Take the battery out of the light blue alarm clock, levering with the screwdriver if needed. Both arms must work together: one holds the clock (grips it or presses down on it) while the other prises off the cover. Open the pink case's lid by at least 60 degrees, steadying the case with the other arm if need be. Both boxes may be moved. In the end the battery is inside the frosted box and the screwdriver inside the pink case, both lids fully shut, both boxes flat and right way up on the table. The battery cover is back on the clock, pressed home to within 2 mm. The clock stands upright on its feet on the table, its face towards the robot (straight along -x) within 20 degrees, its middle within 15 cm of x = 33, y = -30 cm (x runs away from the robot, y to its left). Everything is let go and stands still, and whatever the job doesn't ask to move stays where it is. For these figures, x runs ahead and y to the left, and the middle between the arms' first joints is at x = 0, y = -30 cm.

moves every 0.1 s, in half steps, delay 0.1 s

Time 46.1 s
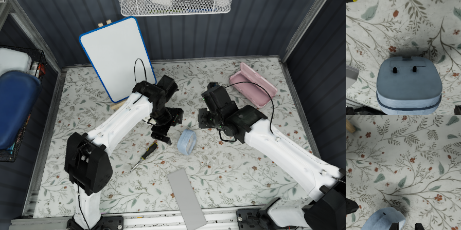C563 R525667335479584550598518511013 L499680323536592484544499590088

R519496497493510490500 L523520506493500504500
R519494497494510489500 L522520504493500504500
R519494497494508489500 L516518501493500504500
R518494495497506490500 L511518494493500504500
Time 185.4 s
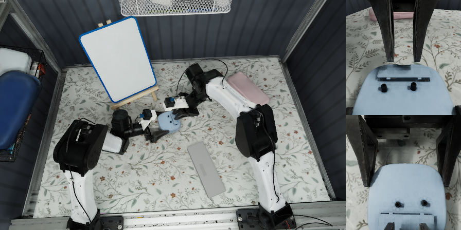C563 R498691346437574477467502594021 L487698342593519533533499406088

R503498496 L502506490
L502506490
L502506490
L502506490
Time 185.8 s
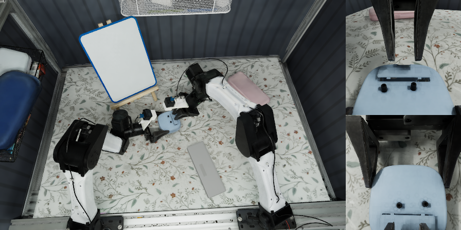C563 R498691346437574476467503594021 L487698342593519533533499406088

L502506490
R496506500 L502506490
R490514498 L502506490
R488520499 L502506490
R488526499 L502506490
R494532497 L502506490
R499540494495500496500 L502506490
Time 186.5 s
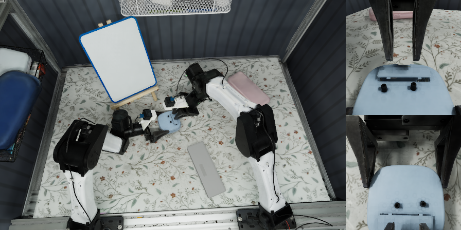C563 R498692346437574477467501594021 L487698342593519533533499406088

R503544492494500494500 L502506490
R503544494495500491500 L502506490
R505552493494500489500 L502506490
R509560491494500485500 L502506490
R509558491495500487500 L502506490
R511564490494500485500 L502506490
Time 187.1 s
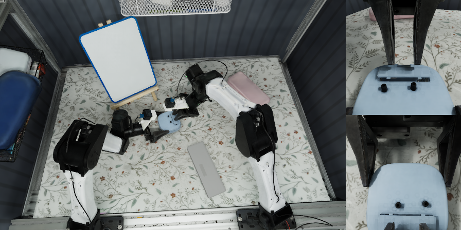C563 R498693346438575477467502595021 L487698342593519533533499406088

R511566490493500483500 L502506490
R509564491494500485500 L502506490
R509568491493500483500 L502506490
R511572490493500483500 L502506490
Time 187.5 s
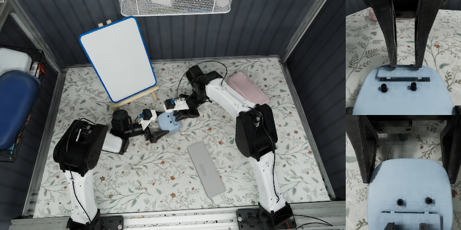C563 R499695346439576477468503595021 L487698342593519533533499406088

R511574487491500482500 L502506490
R510574488491500482500 L502506490
R510574488492500484500 L502506490
R511574490493500483500 L502506490
R511574490493500483500 L502506490
R511574490492500484500 L502506490
R510572488491500482500 L502506490
R511570487492500484500 L502506490
R510566488492500484500 L502506490
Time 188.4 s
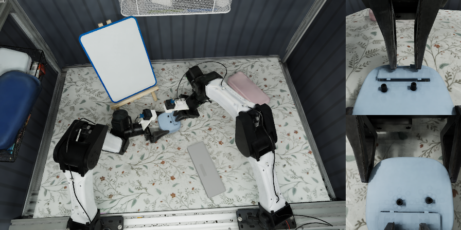C563 R499695346439576477468503595021 L487698342593519533533499406088

R510564488492500484500 L502506490
R509562486492500484500 L502506490
R509560486493500486500 L502506490
R509560486493500486500 L502506490
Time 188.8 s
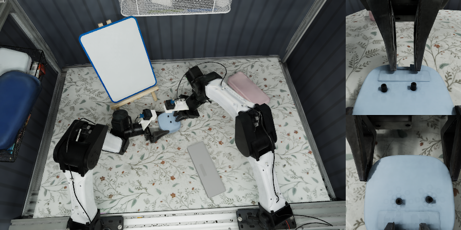C563 R499696346439576477468503595021 L487698342593519533533499406088

R509560486491500487500 L502506490
R509530491494500492500 L500506491
R507500496496500500500 L500506491
R509494500496500502500 L500506491
R516466505497504504500 L502506490
R523440506499506507500 L502506490
R522438504499506507500 L502506490
R537422505501518506500 L502506490
R546406505504528507500 L502506490
R553404506506538508507 L502506490
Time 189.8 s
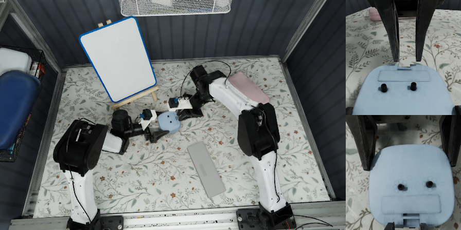C563 R505693345439576478474508596021 L487698342593519533533499406088

R557410518509546509507 L500506491
R558432524511552508509 L502478490495500503490
R559450526510556506505 L501450488493500504490
R560462527512558505507 L501428484488496507490
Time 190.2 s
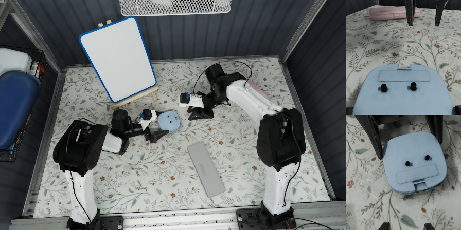C563 R515686344436576491497509600032 L486698342592521533535498406088

R558464533514558506505 L501412484483492507490
R558468537516558505507 L506406481481486510490
R560472541518558504500 L511400478479484511490
R539468540516542505500 L512402476475480513490
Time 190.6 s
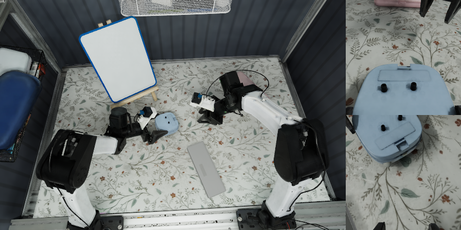C563 R526688343437577509525509596040 L485692338586536536543487411088

R520464537517526507500 L508410476472476515490
R501458536517514507500 L506420477470474516490
R498460526516508505500 L507418483472472515490
R500462521514504506500 L507412487473472512490
